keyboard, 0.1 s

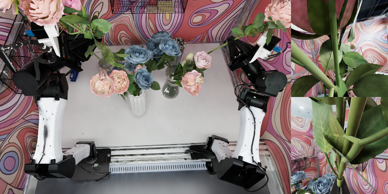R 291 450 446, -58 -36 73, 76 8 65, 2. L -124 334 338, 90 -38 20, 26 13 -96, 4. Camera 964, 0 89 46, 100 0 0

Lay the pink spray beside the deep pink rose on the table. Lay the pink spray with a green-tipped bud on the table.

R> d5 r17 s3 x2 L> a4 r20 s2 x4
